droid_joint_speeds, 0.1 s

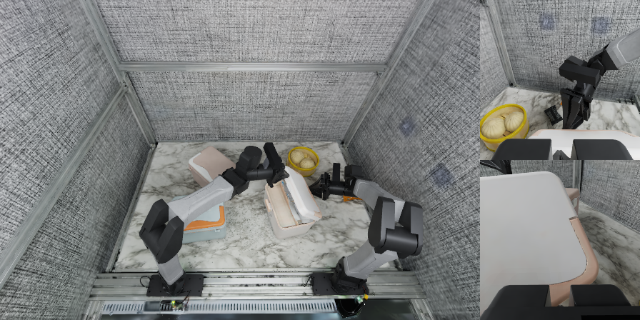R joints -14 96 56 -31 -74 -68, 338 -230 124, 31 91 -26, 94 -33 -3, 0. L joints -44 100 81 4 31 10, 319 -114 264, 24 -95 -22, -97 -24 -4, 0. Camera -121 66 900, 63 -1 -77, -1 -100 0

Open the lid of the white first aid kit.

[-0.06, 0.13, 0.19, -0.44, 0.00, -0.30, 1.00, -0.09, 0.21, 0.29, 0.14, -0.10, -0.15, 1.00]
